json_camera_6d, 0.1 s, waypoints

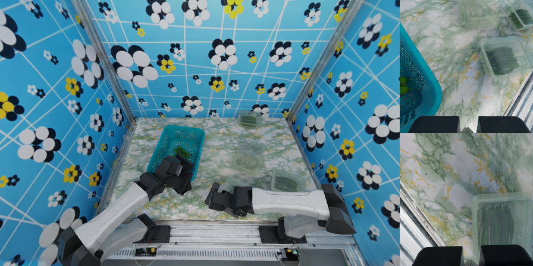R 161 333 725, -3 33 94, 46 -83 31, 0. L -48 257 747, 64 22 73, 65 36 -67, 0. Camera 875, -1 -64 -77
{"right": {"position": [0.161, 0.333, 0.725], "rotation": [-0.886, -0.444, 0.134, 0.463, -0.831, 0.307], "gripper": 0.000}, "left": {"position": [-0.048, 0.257, 0.747], "rotation": [0.413, -0.907, -0.085, 0.647, 0.358, -0.673], "gripper": 0.000}}

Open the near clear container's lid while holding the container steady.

{"right": {"position": [0.167, 0.335, 0.729], "rotation": [-0.885, -0.436, 0.161, 0.465, -0.836, 0.292], "gripper": 0.000}, "left": {"position": [-0.009, 0.243, 0.747], "rotation": [0.347, -0.937, -0.038, 0.605, 0.254, -0.755], "gripper": 0.000}}
